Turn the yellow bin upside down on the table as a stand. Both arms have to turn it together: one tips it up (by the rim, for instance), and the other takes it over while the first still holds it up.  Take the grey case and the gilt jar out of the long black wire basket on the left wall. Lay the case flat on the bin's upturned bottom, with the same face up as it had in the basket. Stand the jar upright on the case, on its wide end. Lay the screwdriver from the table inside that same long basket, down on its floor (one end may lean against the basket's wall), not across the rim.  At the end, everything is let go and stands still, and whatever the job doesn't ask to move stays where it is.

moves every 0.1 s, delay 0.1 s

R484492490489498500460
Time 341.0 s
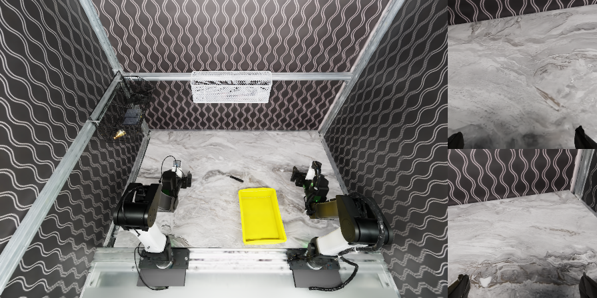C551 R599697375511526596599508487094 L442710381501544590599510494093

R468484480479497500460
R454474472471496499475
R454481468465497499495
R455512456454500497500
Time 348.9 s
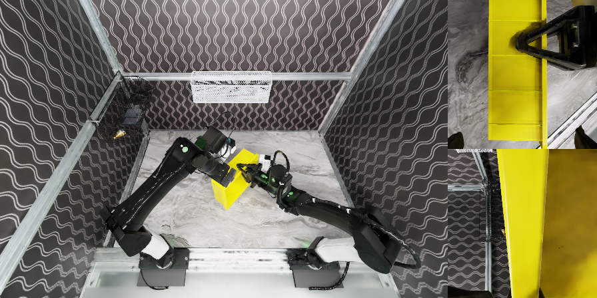C551 R514663359424511564509599493009 L498651342535589529577491436093

hold
hold
R500502500
R500503499
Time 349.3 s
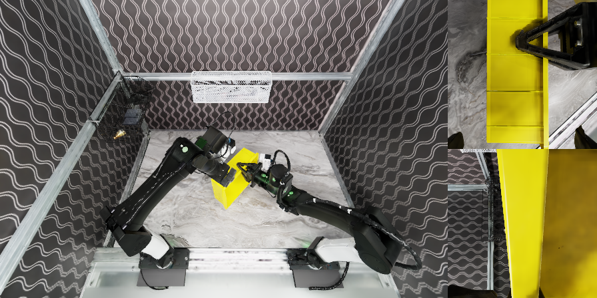C551 R514661358424510564508599494009 L498651342535589529577491436093

R500503499
R500503500
R500503500
R500502500
R501502500
R501502500
R501502500 L506517508
L513535516
L516546519
L517544520502500500500
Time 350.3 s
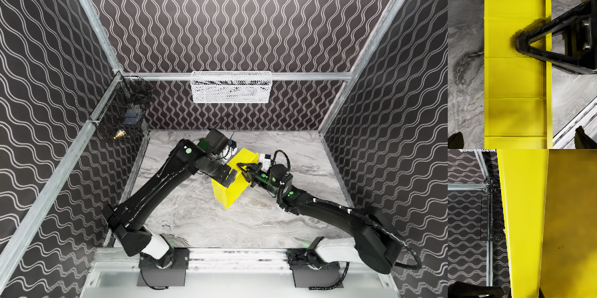C551 R514662359424511564509599493009 L500659344534590528577491437093

L517533520503500498500
L516527518504500498500
L511517513504500498500
L507510508
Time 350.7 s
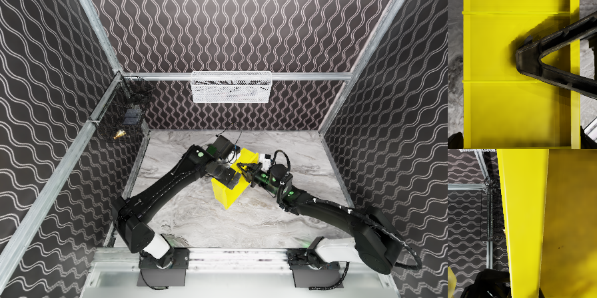C551 R514662358424511564509599493009 L505668348535589528576491436093

L503505505502500499460
L501504504501500500460
L499505502500500501460
L499505502500499501460
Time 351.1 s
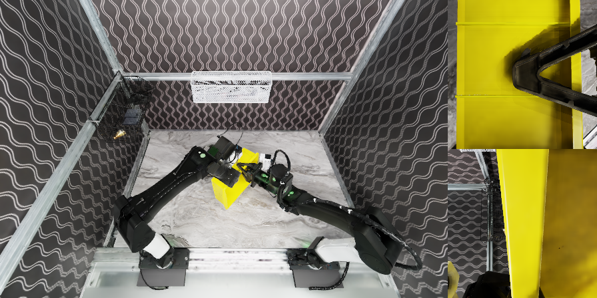C551 R514662359424511564509599494009 L506668349536589530576491436072

L499505501500499501460
L499505501500499501460
L499504501
L498504501
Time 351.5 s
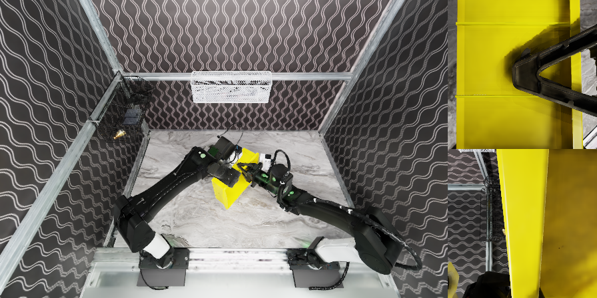C551 R514662359424511564509599493009 L506669349536588530576491436072

L498503501
L498503500
L498502500
L498502500
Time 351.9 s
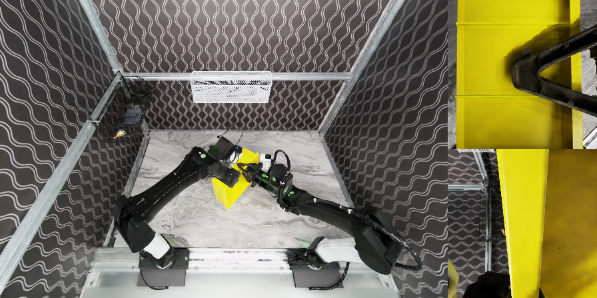C551 R515662359424512564510599493009 L506669349536588530576490436072

L497502500
L498502500
L498502500
L498501501
L498501500
L498501500
L498501500
R499498500500500501531 L498501501
R499498500500501501531 L498501501
R499500500500500500523
R499504499 L502494498500501497490
R499504499 L502494498500502497490
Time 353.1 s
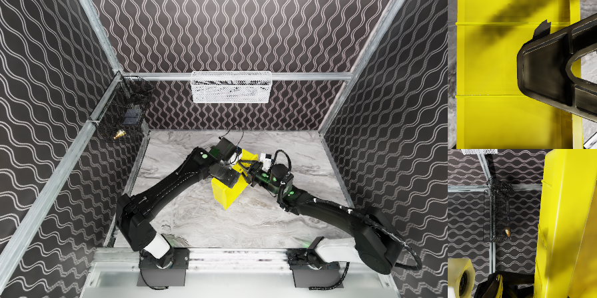C551 R515661359424509564507600493039 L505671349533590530577493437072

R499504499 L502494498500502497490
R520502482 L503494498500502497490
R542500465501500497500 L503495498500502497490
R555499461508499489500 L502494499
R555500469515498481500 L500495500
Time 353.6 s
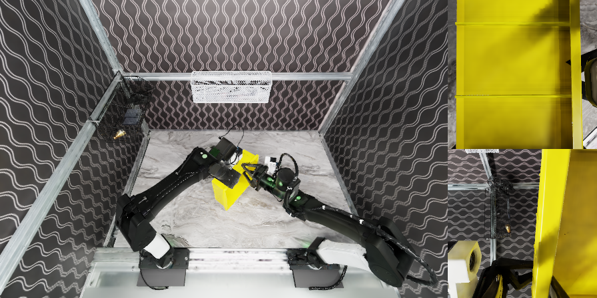C551 R521659352424508564507600495039 L506671349535589528576491436072

R541509485519498472506 L499496501
R529534493516497464506 L500495502
R520546498514496460500 L500493517511506501490
R519544500515496460500 L498491532521513503490
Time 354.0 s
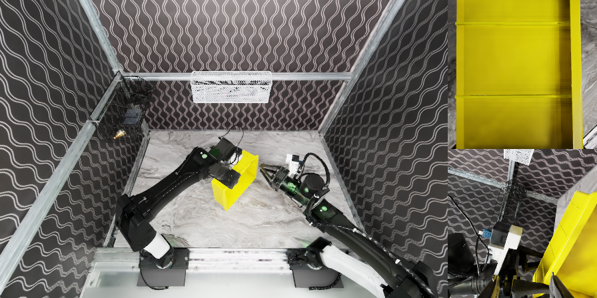C551 R537652347426505567528593524044 L505671349534590528576492435072

R520534498518496461500 L498489544528518504490
R521525497521495463500 L500487551533522504490
R521521498522495463500 L503485553535524504490
R521518499522495464500 L506483554537526504490
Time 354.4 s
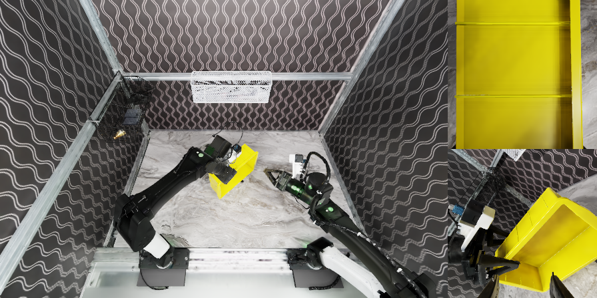C551 R544656347428515568556571543044 L502672361535584542564512424072

R521516499522495464500 L507484555538526504490
R521515499522495465500 L508485556539527504490
R522515499522495465500 L510489557540527504490
R521515499522495465500 L512493557540528503490
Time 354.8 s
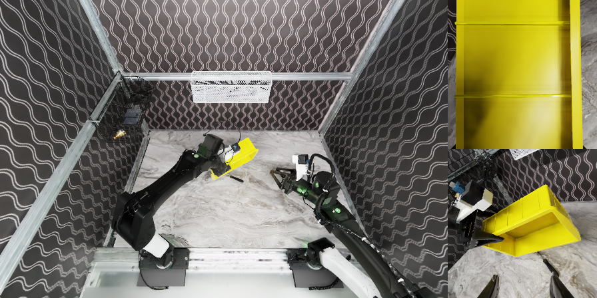C551 R550657348432518571571541558044 L499673373539574556547536419072

R521515499521495466500 L514503558540529503490
R520514498521495466500 L515510558539529503490
R521513498521495466500 L515516557540530503490
R520513498522495466500 L516516555541530503490
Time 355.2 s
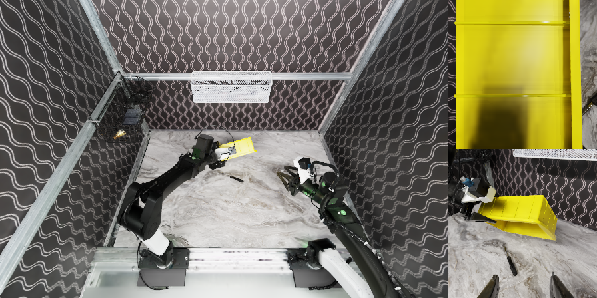C551 R558657348438520576576495564044 L497683391550558565522564426072

R520514498521495467500 L516517554543531502490
R520515498521494467500 L516517552544531502490
R520518498519494467500 L515520548543530502490
R519520498519494467500 L513526544540529503490
